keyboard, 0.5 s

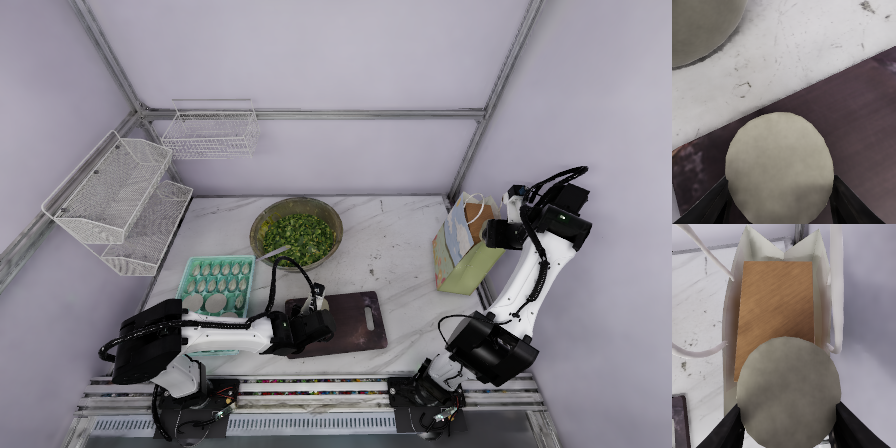R 417 572 434, 6 79 60, 100 0 -10, 61. L -60 819 326, 19 74 64, 94 5 -34, 64. Camera 876, 0 77 64, 100 0 0

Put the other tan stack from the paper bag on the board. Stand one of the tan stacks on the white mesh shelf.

R> a1 r3 s7 x1 L> a1 s1 x2
